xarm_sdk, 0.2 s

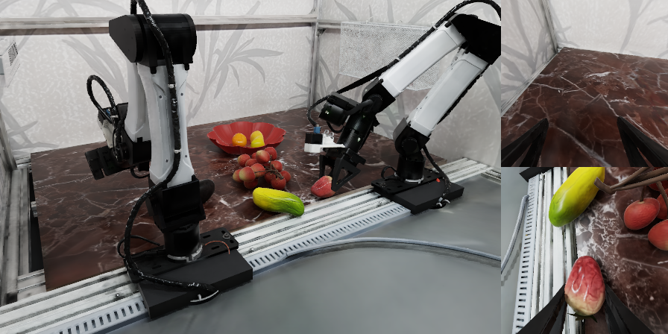R 73 -103 29, -16 61 -78, 96 -9 -27, 47. L 369 350 79, 89 17 -42, 21 -97 6, 94. Camera -539 472 445, 79 -45 -41, -50 -87 0
right.set_servo_cartesian([72.8, -103.5, 29.2, -161.1, -34.8, 73.3])
right.set_gripper_position(422)
left.set_servo_cartesian([368.7, 349.8, 79.3, 172.3, -64.8, 19.4])
left.set_gripper_position(850)

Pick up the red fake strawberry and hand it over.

right.set_servo_cartesian([72.5, -103.5, 29.3, -161.1, -34.8, 73.3])
right.set_gripper_position(378)
left.set_servo_cartesian([368.0, 348.5, 81.1, 172.8, -65.0, 18.4])
